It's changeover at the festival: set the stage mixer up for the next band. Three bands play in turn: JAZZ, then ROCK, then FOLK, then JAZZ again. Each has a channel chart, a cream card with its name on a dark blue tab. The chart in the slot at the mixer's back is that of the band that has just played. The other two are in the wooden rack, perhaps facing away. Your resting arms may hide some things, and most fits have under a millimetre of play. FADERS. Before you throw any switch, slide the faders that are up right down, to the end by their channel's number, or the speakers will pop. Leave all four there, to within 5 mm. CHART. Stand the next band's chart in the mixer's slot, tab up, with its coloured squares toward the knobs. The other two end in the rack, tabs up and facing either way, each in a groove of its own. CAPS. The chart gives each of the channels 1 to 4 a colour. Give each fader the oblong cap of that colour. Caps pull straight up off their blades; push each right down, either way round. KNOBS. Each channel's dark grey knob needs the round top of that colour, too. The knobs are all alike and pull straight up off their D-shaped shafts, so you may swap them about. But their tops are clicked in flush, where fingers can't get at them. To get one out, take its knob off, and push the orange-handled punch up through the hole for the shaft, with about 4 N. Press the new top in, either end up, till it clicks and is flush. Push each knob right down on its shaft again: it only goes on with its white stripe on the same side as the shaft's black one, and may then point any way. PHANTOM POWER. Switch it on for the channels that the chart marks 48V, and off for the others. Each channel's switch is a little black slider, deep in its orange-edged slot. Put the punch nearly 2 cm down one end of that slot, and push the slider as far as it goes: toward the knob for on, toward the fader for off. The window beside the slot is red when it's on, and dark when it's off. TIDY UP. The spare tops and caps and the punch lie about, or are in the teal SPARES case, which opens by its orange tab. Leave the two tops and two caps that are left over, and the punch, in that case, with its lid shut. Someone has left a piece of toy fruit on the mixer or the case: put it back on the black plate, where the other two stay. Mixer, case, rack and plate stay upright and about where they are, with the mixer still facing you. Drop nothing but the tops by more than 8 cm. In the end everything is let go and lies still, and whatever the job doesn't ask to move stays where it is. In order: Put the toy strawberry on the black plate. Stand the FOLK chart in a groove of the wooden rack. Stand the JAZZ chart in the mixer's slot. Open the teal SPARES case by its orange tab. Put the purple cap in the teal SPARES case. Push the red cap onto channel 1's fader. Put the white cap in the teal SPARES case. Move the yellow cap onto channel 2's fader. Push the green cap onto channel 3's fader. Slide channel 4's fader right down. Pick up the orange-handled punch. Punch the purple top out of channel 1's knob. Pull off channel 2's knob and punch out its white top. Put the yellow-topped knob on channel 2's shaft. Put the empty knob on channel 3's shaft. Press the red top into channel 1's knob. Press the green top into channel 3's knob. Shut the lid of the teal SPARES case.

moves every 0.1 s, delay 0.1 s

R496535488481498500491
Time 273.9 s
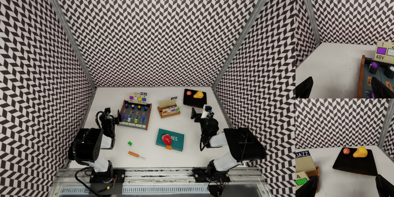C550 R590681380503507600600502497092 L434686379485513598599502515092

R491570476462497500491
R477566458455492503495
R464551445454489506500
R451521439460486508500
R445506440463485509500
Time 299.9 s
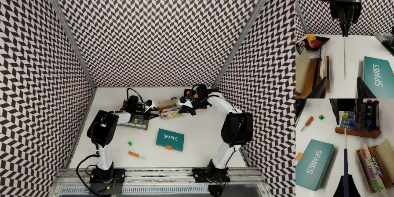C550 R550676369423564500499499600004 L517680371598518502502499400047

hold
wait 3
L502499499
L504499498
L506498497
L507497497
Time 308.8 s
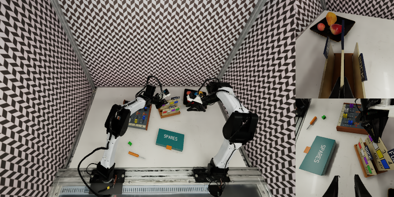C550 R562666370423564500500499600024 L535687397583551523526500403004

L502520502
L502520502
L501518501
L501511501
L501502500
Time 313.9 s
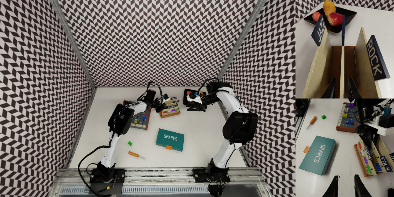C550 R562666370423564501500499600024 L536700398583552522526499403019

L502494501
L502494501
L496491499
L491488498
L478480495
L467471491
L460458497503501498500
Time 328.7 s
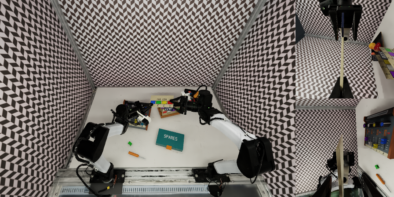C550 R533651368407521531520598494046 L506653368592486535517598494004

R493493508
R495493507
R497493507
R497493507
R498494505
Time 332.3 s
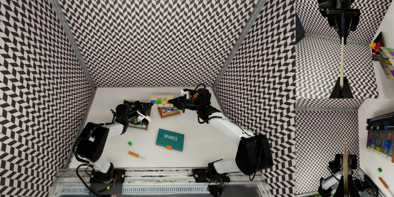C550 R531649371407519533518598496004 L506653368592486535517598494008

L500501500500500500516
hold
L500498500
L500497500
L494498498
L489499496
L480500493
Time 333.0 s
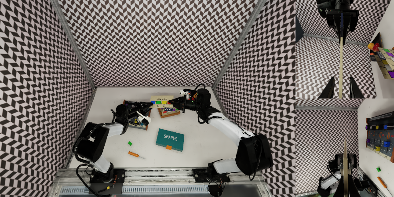C550 R531649370407519532519598496004 L506655368593487535516598492024

L476497491
L477492489503501499500
R500497501 L481490489503502499500
R500497501 L489489490503502499500
R500497501 L491491491503502499500
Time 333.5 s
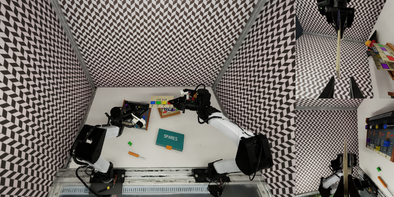C550 R531650370407519532519598495004 L497657366592488536516598492024

R500497501 L492492492503502498500
R500498501 L490492493503501498500
R500498501 L490491494
R500498501 L490492494
R500498501 L491492494
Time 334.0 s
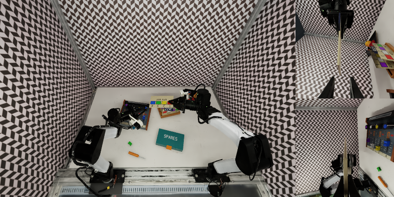C550 R531650370407519532518598495004 L494657365593487535516598493024

R500498501 L493491494
R500498501 L495490494
L497490496
L497491497
L498492497
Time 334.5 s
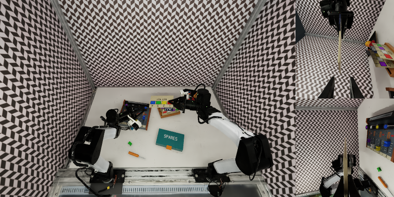C550 R531649370407519532518598495004 L493657364593487535516598493024

L497492498
L498493498
L499495499
L500498499
hold
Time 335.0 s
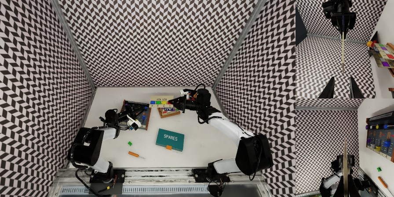C550 R531649370407519532518598495004 L492655363593486535517598495024

hold
hold
R506511494496499494498 L502527498479500506540
R512524489491497489498 L505553496459500511540
R519530482486498482498 L508559476451499519530
R525531476482500478498 L510558459450498527510
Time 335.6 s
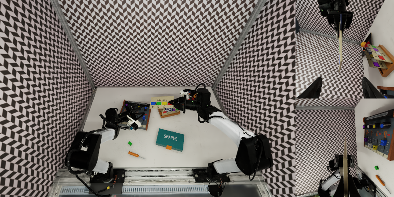C550 R533652370409527530525596491004 L493662361593500537511595472068

R516532463480497473498 L515537441459501534505
R505535452479493470498 L517521432466505541500
R492546444471490468498 L522509431473511546500
R483556438463489468498 L524503428478517550500
R478564443455490471498 L527502438485520549500
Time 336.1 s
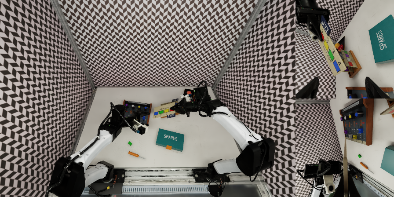C550 R531658357420559515555580476004 L504661344589538525480582446073

R477566448451492474498 L527503450492521546500
R479555454452494481498 L513517466493516539500
R479541456454495486498 L496530477493509533500
R485523463464497492498 L487528485494504524500
R488509469471498497498 L490516490496503514500
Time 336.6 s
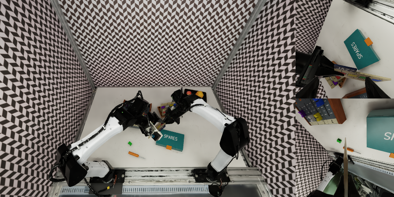C550 R519677346436573475574548452004 L513660332569572505440561448073

R495502474479499499498 L494507493498503508500
R499500479484499499498 L498503496499503504500
R501502481487499499498 L500501498500503503500
R501504483488499498498 L501501498500503502500
R501504484488499498498 L502501498500503502500
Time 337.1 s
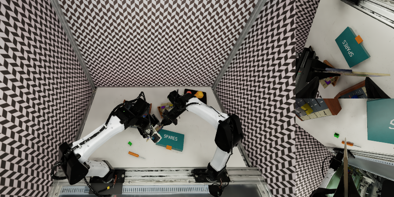C550 R517676344436571470573545449004 L511662331565576503436557448073

R501505484488499498498 L501501498
R501504486490500498498
R502502490493500499498
R502501493496500499498
R502501496
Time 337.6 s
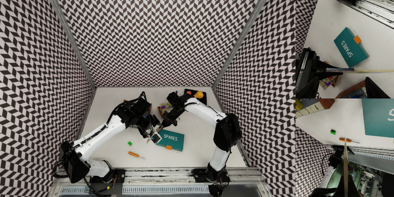C550 R517677340437568463574539446004 L512662330564577501434556450073

R502502498
R501502499
R501502500
R501502500
R501502500
R501502500
hold
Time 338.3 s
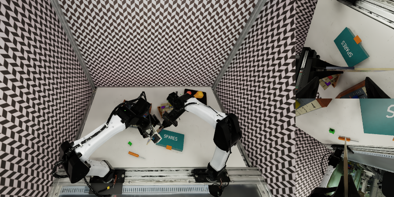C550 R518677340437568462574538445004 L512662330564577501434556450073

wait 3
L503501500499500499500
L506503500
L509505500499500498500
L511506500499501497500
L511508500
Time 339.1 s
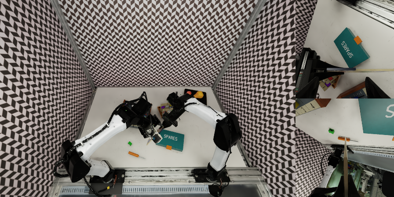C550 R518677339437568462574538445004 L513663330565576501434557450073

L510511499
L509513497
L507512497
L506511498
L506512498
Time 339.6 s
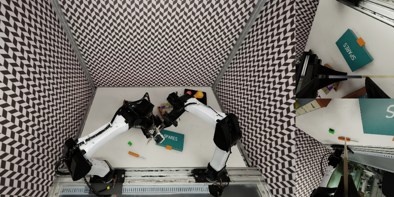C550 R518677339437568462574538445004 L516664331566575501435558451073

L505511498
L503510498
L501508499
L500508498
L500508498
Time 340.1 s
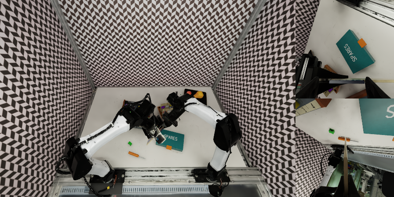C550 R518677339437568462574538445004 L518666331566575501435558451073

L500506498
L500502499
hold
hold
hold
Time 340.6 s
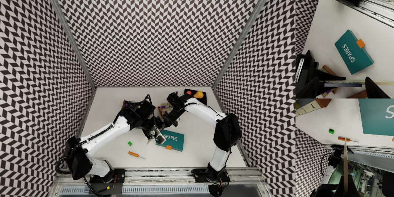C550 R518677340437568462575538445004 L518667330566575500435557450073

hold
hold
L500500500500500500460
L500500500500500500460
L500500500500500500460
L500499500500500500460
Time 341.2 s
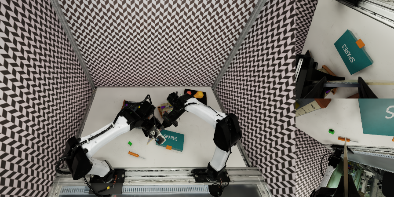C550 R518677340437568462575538445004 L517668330566575500435557449049

L500499500500500500460
L500499500500500500460
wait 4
R500500500500500500522
R500500500500500500522
R500500500500500500515
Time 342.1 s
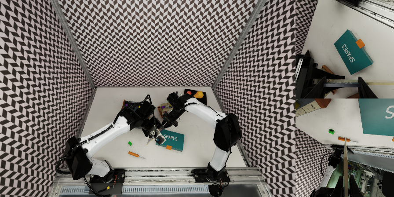C550 R518677340437568462575538445024 L517668330566575500435557449049

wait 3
R505496498498500499500
R511492497496500498500
R517483505498500499500
R521474516502499502500
R520472519504499502500 L494499502500499500490
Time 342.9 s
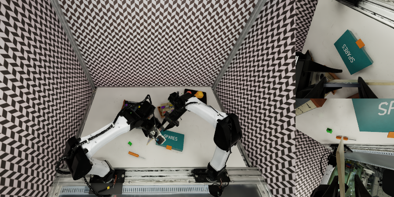C550 R521674341437568462574537444024 L517668330566575500435557449049

R519478512 L488499504499498500490
R513488502499497500500 L474498516494488501490
R509495498498497499500 L461496527490479501490
R504498497498497499500 L456491545484465501490
R503498499 L458486555480456501490
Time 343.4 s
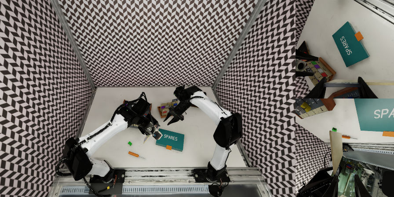C550 R526668344437568463574538445024 L507668339563578506445550433049

R502498501 L467483565479449499490
R501498501 L470490571477445499490
R501498502 L469497573477442498490
R501499502 L467499576478440497490
L464499577480438495490
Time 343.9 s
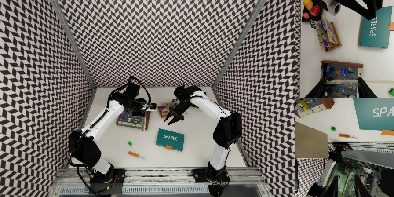C550 R526668344437568462575538445024 L496662368554580527504530405049

L462500578482437493490
L457504576484436491490
L454507575486435490490
L451512573490437490490
L449515572493440490490
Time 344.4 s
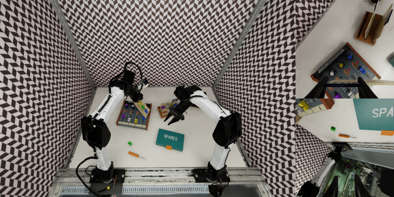C550 R526668344437568462575538446024 L482662398534582546572509431049

L453522566496448492490
L457525563500456495490
L469528548502467496490
L478527536503475497490
L485518523504484498490
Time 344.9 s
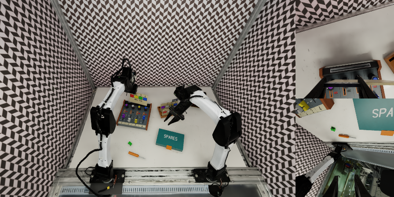C550 R526668344438568462575538446024 L470673416515584553597499474049

L488515516504490500490
L489512511503493501490
L490509509502495502490
L490506509503496502490
L490506508502497502490
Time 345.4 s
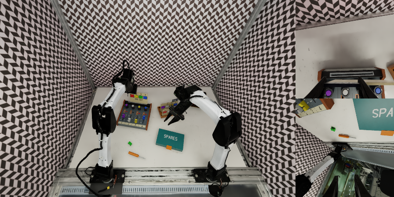C550 R526668344438568462575538446024 L470676418513583555598498480049

L490506508502497502490
L490506507502497502490
L491507506501497502490
L494506504
L498503502
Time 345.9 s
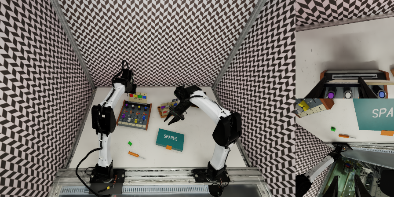C550 R526668344438568462575538446024 L467677420510582556598499483049

hold
hold
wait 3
L500501499
L500502500500500501490
L499504500
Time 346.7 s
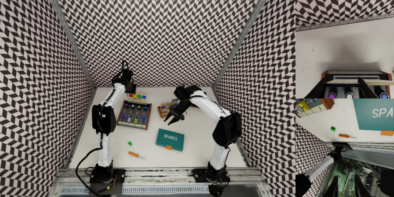C550 R526668344438568462575538446024 L467678420510582556599500483049

L498506501500500502490
L499509500
L499509500
L500508500
L500507499
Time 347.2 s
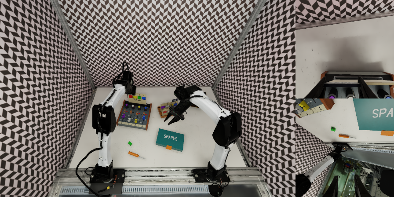C550 R526668345438568462575538446024 L467681421509582557599501484049

L499507497
L499506496
L499503497
L499501497
L499500498
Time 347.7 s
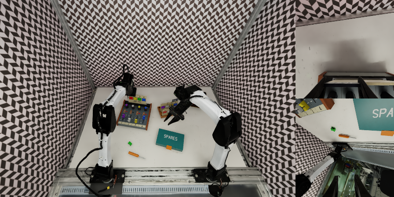C550 R526668345438568462575538446024 L467685420509583556599501484049

L499499498
L499498498
L499498498
L499498498
L499498498
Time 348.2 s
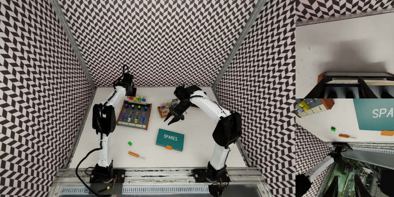C550 R526668345438568462575538446024 L467686420509582556599501484049

L499498498
L499498499
L499498499
L499498499
L499498499
L499498499
L499498499
L499498499
L499498499
hold
L499498499
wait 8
L500499499499500501517
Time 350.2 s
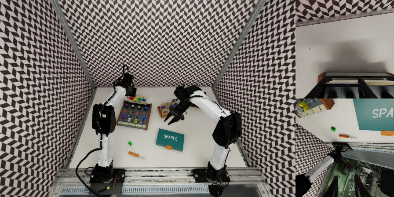C550 R526668345438568462575538446024 L467685420509582556599501483049

L500499499499500501517
L500499499499500500516
L504497503502500497500
L506495506503501496500
L506494507503501496500
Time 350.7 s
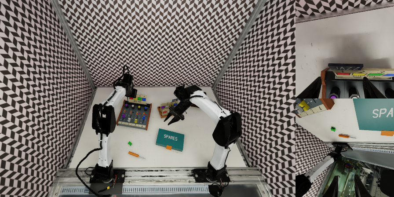C550 R526668345438568462575538446024 L465687418505584554599504483065

R504500501505499501500 L506490503503500496500
R509501503511499502500 L505487499503500497500
R529504502524496501500 L508485485
R547504499536494499500 L512483473500499499500
R565502496546492495500 L522492455499498500500
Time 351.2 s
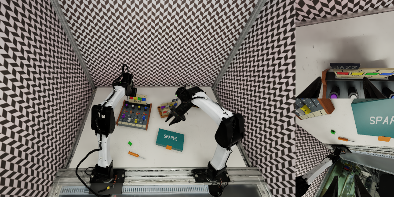C550 R531670345438571468575543450024 L466682417507582556599503483065

R573501496553491491500 L532502444497497501500
R577505498555490485500 L537514434497496503500
R579508501554490480500 L537516435499494504500
R578508503551490473500 L534515436502492504500
R578508504548491469500 L532513439505490503500
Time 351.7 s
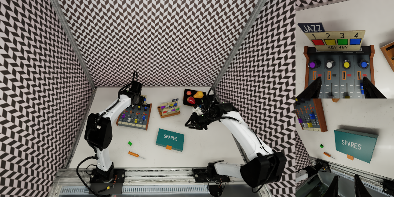C550 R560670340449585513583553484024 L481681392506584554598506481065

R576507503542495465500 L531512441507490502500
R577507503537499463500 L530513441509490502500
R568505504530501464500 L530515441510490501500
R562503505524503466500 L529516441511490500500
R544501506517501473500 L529518441513491498500
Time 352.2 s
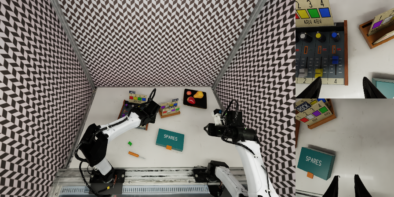C550 R591673337487582556599517499024 L501684362504578562598509482065

R532499507513500479500 L528518442514492497500
R519499507508498486500 L528520441515494496500
R511499506506498491500 L528521443516495494500
R507498506505498494500 L528528444516497494500
R504498505505499496500 L528536444515498494500
